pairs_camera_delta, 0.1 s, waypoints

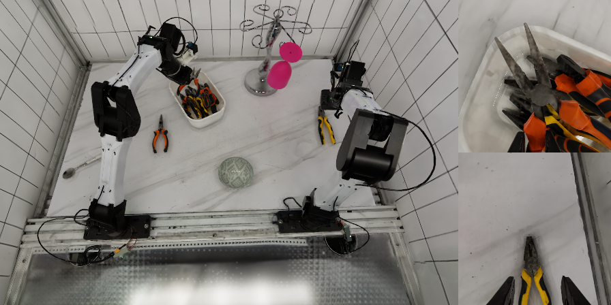R 368 -187 924, 15 -15 98, 99 3 -15, 39. L -165 -274 979, 24 16 96, 81 51 -29, 15. Camera 845, 1 -47 -88

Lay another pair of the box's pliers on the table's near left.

R: position x=+0 y=+0 z=+0 rotation rx=+0.2 ry=-0.2 rz=+0.1 grip=+1 | L: position x=+0 y=-2 z=-3 rotation rx=+0.6 ry=+0.2 rz=-0.2 grip=-15
